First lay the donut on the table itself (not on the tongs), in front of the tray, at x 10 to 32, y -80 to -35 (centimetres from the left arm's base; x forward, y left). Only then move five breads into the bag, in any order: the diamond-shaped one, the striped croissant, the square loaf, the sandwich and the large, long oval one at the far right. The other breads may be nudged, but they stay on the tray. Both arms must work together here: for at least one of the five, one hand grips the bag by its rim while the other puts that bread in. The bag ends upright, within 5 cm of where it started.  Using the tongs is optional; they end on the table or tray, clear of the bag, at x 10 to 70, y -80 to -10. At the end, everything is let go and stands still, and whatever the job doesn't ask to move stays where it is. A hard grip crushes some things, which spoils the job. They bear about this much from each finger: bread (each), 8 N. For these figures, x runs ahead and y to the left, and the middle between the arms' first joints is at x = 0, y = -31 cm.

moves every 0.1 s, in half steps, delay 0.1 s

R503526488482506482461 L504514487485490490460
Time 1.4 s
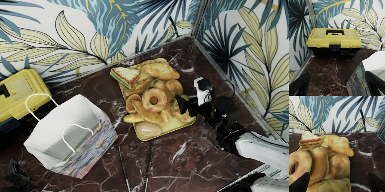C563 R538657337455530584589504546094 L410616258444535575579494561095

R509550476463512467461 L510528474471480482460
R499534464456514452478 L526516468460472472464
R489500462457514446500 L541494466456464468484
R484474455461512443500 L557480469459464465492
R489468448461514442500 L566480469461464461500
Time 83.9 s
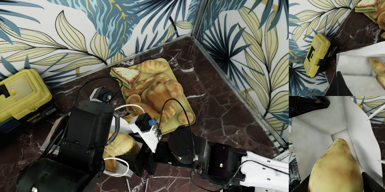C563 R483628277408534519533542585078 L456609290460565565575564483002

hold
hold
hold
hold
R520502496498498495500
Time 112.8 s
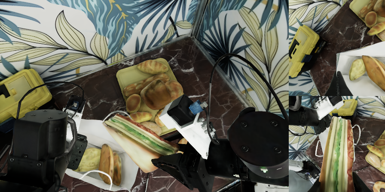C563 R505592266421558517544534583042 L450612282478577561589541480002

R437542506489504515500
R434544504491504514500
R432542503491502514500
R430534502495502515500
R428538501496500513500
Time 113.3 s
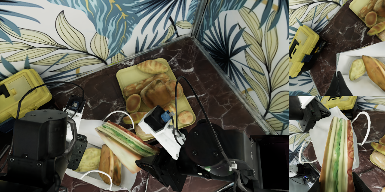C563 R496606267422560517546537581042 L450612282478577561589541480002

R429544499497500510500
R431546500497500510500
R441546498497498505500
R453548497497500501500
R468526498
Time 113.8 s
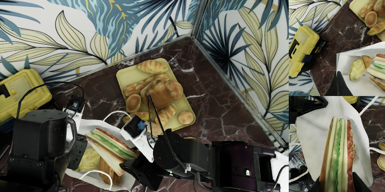C563 R486619267422561515546538580042 L450612282478577561589541480002

R477506498
R485494499499500506500
R487490500499500506500
R488494501
R489494499
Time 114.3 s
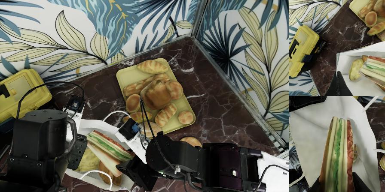C563 R484621267423562515546538580042 L450612282478577561589541480002

R491496500
R492498498
R495498497
R498498499
hold
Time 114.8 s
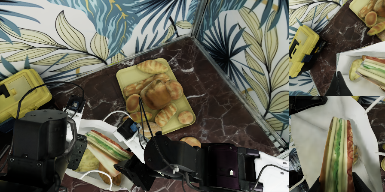C563 R483621267422561515545539580042 L450612282478577561589541480002

R499496497
hold
hold
hold
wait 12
R502500501500500500524
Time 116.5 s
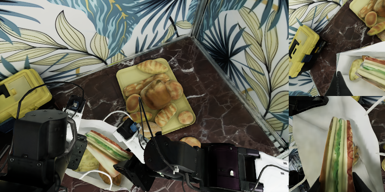C563 R483621267422560515545539580042 L450612282478577561589541480002

R502500501500500500524
R502500501500500500514
hold
hold
hold
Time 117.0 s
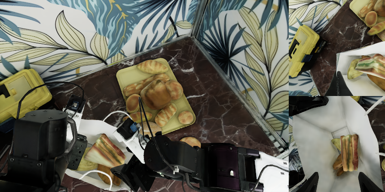C563 R483621267422560515545539580065 L450612282478577560589541480002

R525496499499500493500
R546490496498500486500
R580460494497498483500
R608432496496498485500
R610440535502500486530
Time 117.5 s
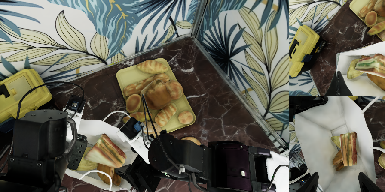C563 R488616266423563514546538580065 L450612282478577560589541480002

R602470573508502484530
R585538609510508469516
R569588620508510460500
R556612620505510458500 L505502507500502496499
R547626620503510457500 L512506512499504488499
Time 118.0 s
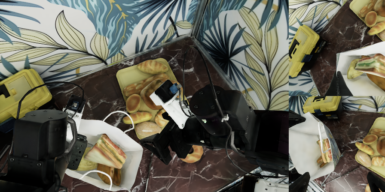C563 R504610286430566526557531576094 L450612282478577560589541480002

R541638617501508461500 L513512524497502483499
R537636617502506463500 L514512536498502477499
R535636617501504470500 L510506534499502479499
R532632618501504474500 L507500528500500482499
R533636616501504479500 L508496515502502487499
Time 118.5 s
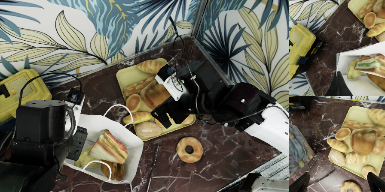C563 R512631309448579533570518569094 L449615287482580558591536479002

R533638616501506480500 L512494508503502490499
R524642598499504484500 L512492499502502492499
R514644582497504488500 L512492499502502492499
R506630543493500488500 L512492499502502492499
R503614512488498488500 L511492501502502492499
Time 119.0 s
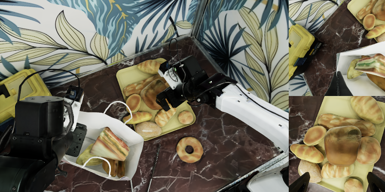C563 R519656332461585535577510563094 L449616289484580558592533480002

R506574496491498491500 L509492500503502495499
R509546491495498493500 L505492498
R511530490496498494500 L503498499
R512528488495498493500
R514530485493498492500
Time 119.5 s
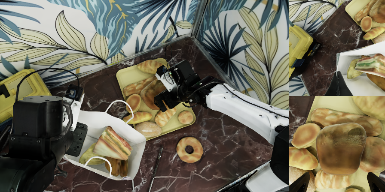C563 R517667335462586534578509562094 L450615289487580558593531479002

R514530485493498492500
R513528486493498492500
R511522490494498495500
R508516493495500496500
R507510495
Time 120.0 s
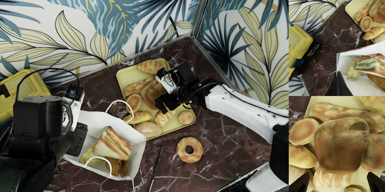C563 R518669334464588532577509563094 L450615289487580558593531479002

R505504498
hold
hold
hold
hold
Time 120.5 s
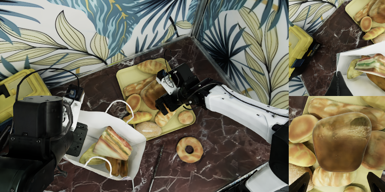C563 R519670333465589530577509563094 L450615289487580558593531479002

hold
R490510511504502506500
R482520520506504510500
R479538521505504509500
R480546519503504508500
R483538516502504505500
R485528513502502505500
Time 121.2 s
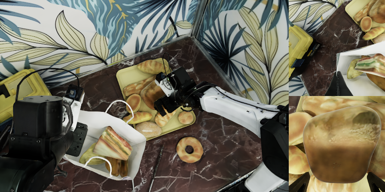C563 R518678334465589530578509562094 L450615289487580558593531479002

R486520511502502505500
R489518508
R491514505
R491506505
R491500505503502504495
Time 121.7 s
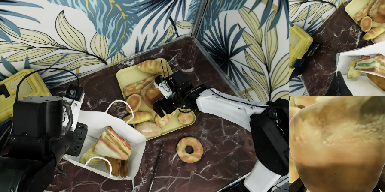C563 R517683335465589530578510562094 L450615289487580558593531479002

R491496505503502504495
R491496505501502503495
R491498505501502503495
R493496505501502503495
R494496504501500503495
